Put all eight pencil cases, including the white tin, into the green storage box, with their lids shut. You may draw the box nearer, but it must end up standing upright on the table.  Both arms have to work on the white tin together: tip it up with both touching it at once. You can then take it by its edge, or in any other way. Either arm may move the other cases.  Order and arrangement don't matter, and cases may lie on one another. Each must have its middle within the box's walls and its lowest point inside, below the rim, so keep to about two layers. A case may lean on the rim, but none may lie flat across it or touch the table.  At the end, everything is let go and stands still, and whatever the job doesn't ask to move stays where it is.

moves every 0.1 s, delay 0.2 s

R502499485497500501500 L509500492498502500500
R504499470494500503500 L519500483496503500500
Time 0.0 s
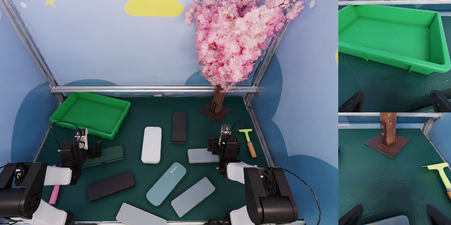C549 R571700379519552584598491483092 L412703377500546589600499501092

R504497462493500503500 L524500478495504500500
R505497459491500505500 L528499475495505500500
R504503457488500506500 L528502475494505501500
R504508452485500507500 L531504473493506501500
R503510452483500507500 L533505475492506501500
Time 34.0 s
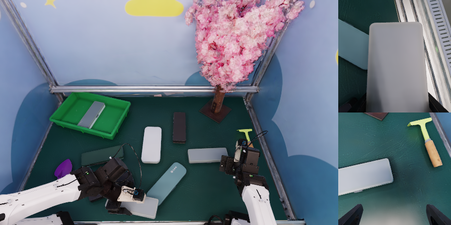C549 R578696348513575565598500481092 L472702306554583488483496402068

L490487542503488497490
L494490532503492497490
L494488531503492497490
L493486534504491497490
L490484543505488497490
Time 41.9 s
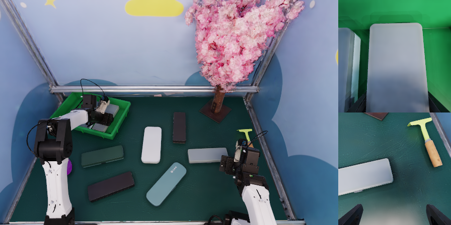C549 R578696348513575565598500481092 L419717424517580557596501471075

L500491487495500500500
L500477481494500499500
L501452482494502499500
L502429486496503500500
L501411487503510499500
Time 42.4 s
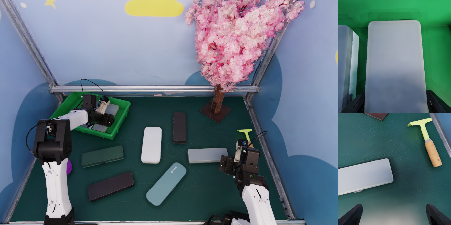C549 R578696348513575565598500481092 L419717423517581556596500471080

L501421494507509499500
L501425483507514499500
L503440473507520498513
L506446463509525498513
L508453456510528497507
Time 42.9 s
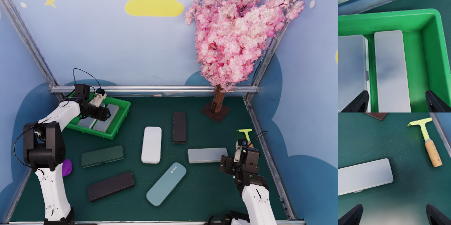C549 R578696348513575565598500481092 L419697415521584550593498464083

L510461454511530496500
L510471468510525497500
L510480467509525496500
L510484464509526496500
L509484469509522496500
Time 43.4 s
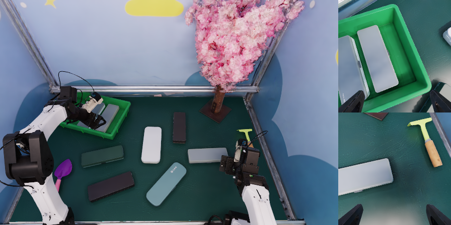C549 R578696348513575565598500481092 L420688400537581546580498440092

L508484468510523496500
L509487467511524496500
L508489469510521496500
L508494468509522496500
L509497468510523495500
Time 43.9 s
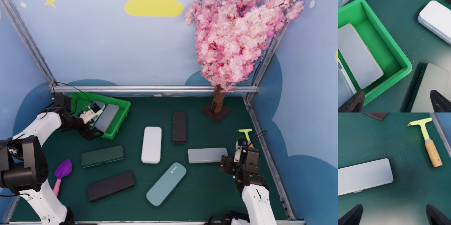C549 R578696348513575565598500481092 L422691386550578538563497422092

L508498469509521495500
L507500470507520494500
L507497474507518494500
L507497477506516494500
L507498479505513494500
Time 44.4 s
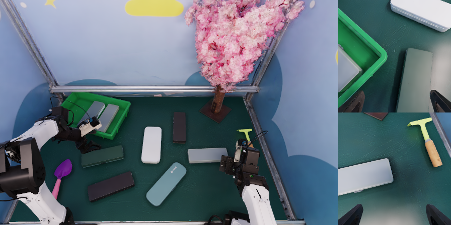C549 R578696348513575565598500481092 L423697374559576527544498410092

L507497483504511495500
L506495488503508495500
L505495491503507495500
L504496492503506495500
L504498491502505495500
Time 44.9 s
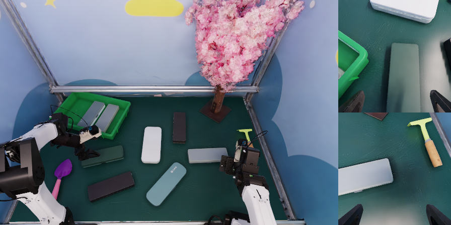C549 R578696348513575565598500481092 L424700368564574521532499405092

L505499491502504495500
L505499492502504495500
L505498494502504495500
L503494499503503495500
L503493500503502495500
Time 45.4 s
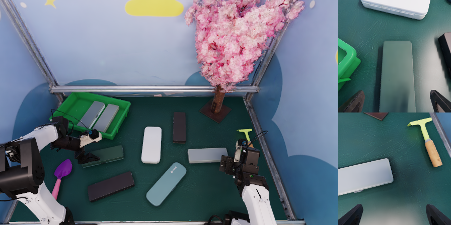C549 R578696348513575565598500481092 L425703364565574518527499404092

L503493500502501495500
L504493500502501495500
L504493501502501495500
L503493501502501495500
L503493501501501496500
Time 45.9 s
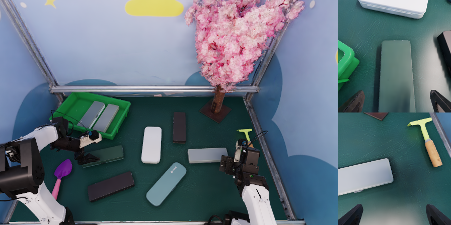C549 R578696348513575565598500481092 L425703364565574518526500403092

L502495500
L502496500
L500497501
L499498502
L499499502
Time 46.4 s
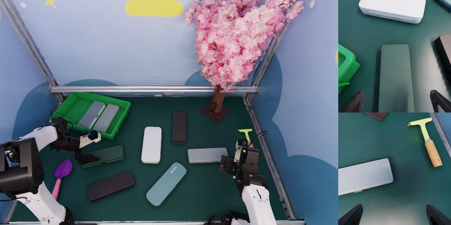C549 R578696348513575565598500481092 L426702363569571518525500403092

L499499502
hold
hold
hold
hold
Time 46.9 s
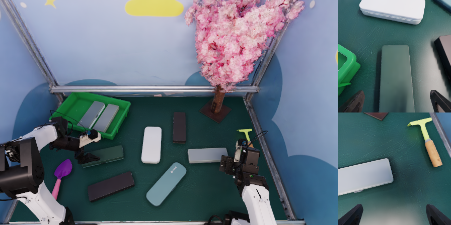C549 R578696348513575565598500481092 L426701364569570518525500403092

hold
L504515503
L508529505501500501500
L510533505
L507532500
L502526500
L500524500
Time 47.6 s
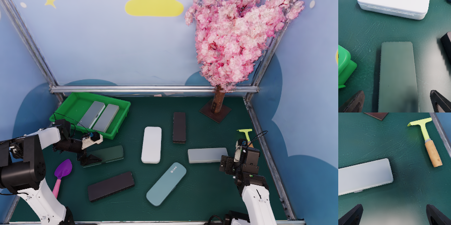C549 R578696348513575565598500481092 L427708365569570518525500403092

L501526498
L502523498
L502520498500499501500
L501513499
L502509498
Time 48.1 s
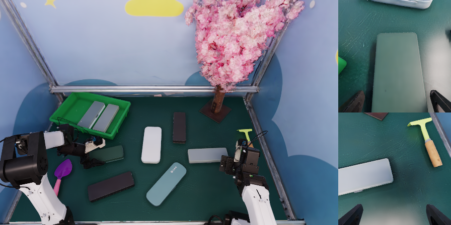C549 R578696348513575565598500481092 L427716365569570518525501403092

L502506497
L502506496
L502506495498500501490
L502506494498500500490
L502506495498500501472
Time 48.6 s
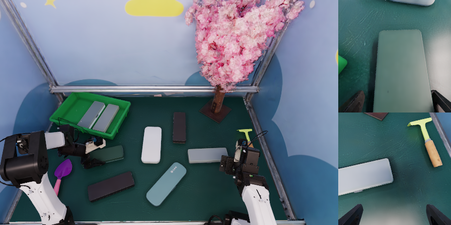C549 R578696348513575565598500481092 L427717366568570520526502403090

L501505497499500501477
L500503499499500501488
L500502499500500501492
L501486492496500500492
L503470485492500499492
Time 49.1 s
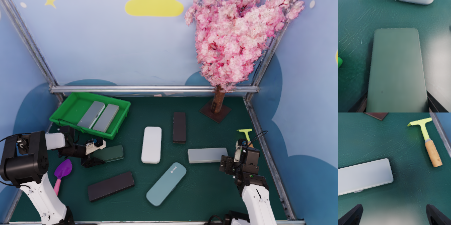C549 R578696348513575565598500481092 L427718365569570519526501403068

L501446488493499499490
L497424497497497500490
L486417520503491501490
L476423531503485501490
L471448533500482500490
L469466532499481499490
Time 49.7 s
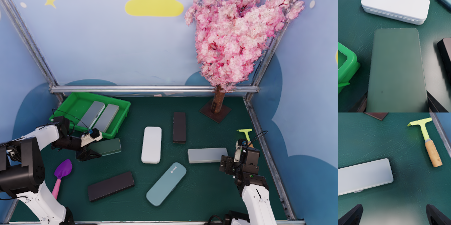C549 R578696348513575565598500481092 L425699367567571520530498405068

L471478531499482499490
L477485526499486499490
L475486530501486500490
L472485535503485501490
L467483541504483501490
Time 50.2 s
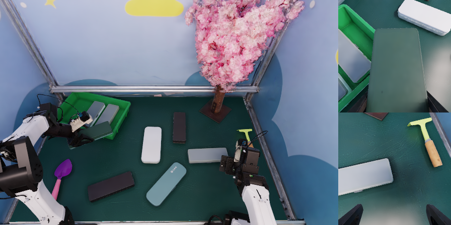C549 R578696348513575565598500481092 L415690378562572532549497413068

L471484536505485501490
L470486536505485501490
L468486538504484501490
L464486543505483501490
L468486537505485501490
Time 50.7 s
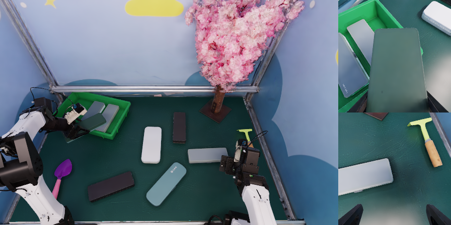C549 R578696348513575565598500481092 L406689389555573542564496423068

L468487536505485501490
L467487538505485501490
L462487543505483502490
L466487537505485502490
L465489536505484502490
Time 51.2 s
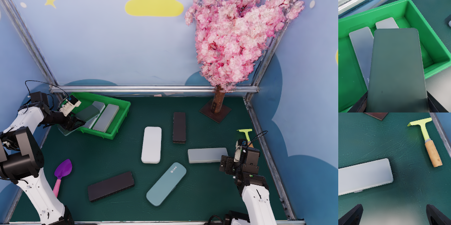C549 R578696348513575565598500481092 L396690401546573551577496436068

L464490537505483502490
L461491542505481502490
L468489532506486502490
L469488531506486502490
L471487530505487502490
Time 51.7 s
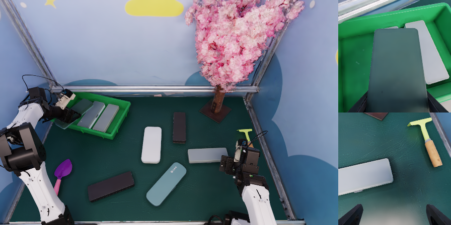C549 R578696348513575565598500481092 L386693413536574557588495452068

L470486534506487503490
L472487530506488503490
L475488524505490503490
L479487522506492503490
L482485520507494503490
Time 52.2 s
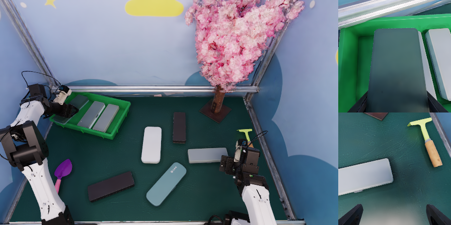C549 R578696348513575565598500481092 L379695421527574561593495465068

L484485518506495503490
L485484518507496503490
L486484519507497503490
L488485517507497503490
L488485516506497503490
